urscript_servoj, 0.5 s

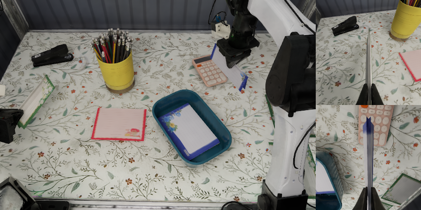R joints 8 122 117 -82 1 -19, 417 -245 151, 4 0 -100, 45 -89 2, 5. L joints 45 45 24 -28 48 41, 234 359 143, 83 -23 -50, -26 -97 1, 4. Camera -129 -41 704, 57 3 -82, 2 -100 -2
servoj([0.1373, 2.1291, 2.0478, -1.4367, 0.0139, -0.3232]) # right
rq_move(240) # right
servoj([0.7819, 0.7803, 0.4162, -0.4936, 0.8431, 0.7070]) # left
rq_move(244) # left

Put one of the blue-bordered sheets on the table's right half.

servoj([0.0114, 2.2884, 2.2501, -1.4379, 0.0101, -0.4299]) # right
rq_move(255) # right
rq_move(255) # left
